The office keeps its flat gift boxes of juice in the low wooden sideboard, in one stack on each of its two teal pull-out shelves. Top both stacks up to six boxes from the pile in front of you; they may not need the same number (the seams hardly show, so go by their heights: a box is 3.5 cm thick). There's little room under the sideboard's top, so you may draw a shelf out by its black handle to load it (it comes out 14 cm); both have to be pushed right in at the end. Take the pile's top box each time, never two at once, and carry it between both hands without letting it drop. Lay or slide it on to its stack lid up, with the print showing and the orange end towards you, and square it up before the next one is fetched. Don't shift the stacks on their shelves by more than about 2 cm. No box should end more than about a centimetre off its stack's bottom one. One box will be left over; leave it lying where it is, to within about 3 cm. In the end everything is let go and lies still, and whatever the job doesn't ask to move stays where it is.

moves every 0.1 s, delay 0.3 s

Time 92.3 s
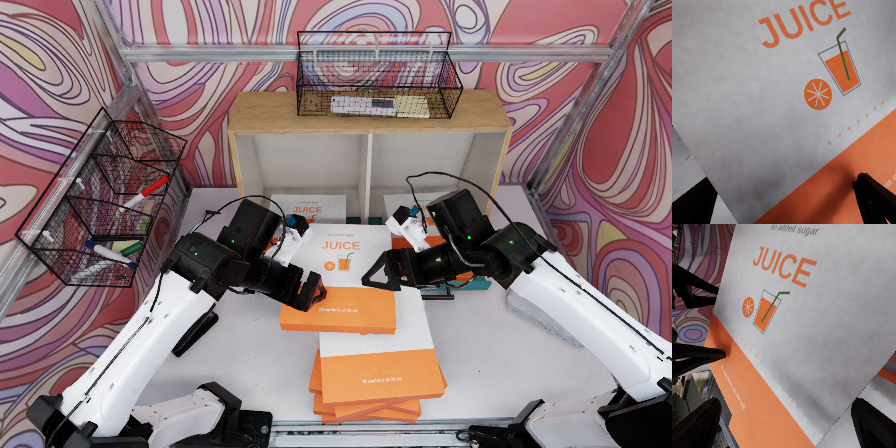C551 R517650343427567512565565540092 L482655343549582529580471448093

R464469523512487517500 L517475521507515482500
R463471526512488516500 L516476524507515483500
R462471526512487516500 L515476525508515483500
R464469523512488516500 L517475523508515482500
R462472526512488515500 L516476525508514482500
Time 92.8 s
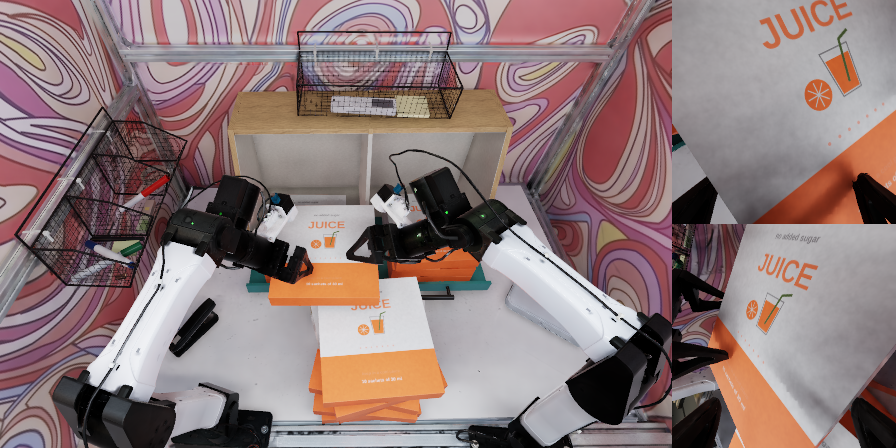C551 R511650355425565514564564542092 L475655355548582530582470451093

R461473526511488514500 L516476527508515482500
R462472524511488514500 L516475526508514482500
R462475524512488514500 L516476528508514482500
R462477523512489513500 L517477529508514482500
R462476524512489513500 L517476530509514482500
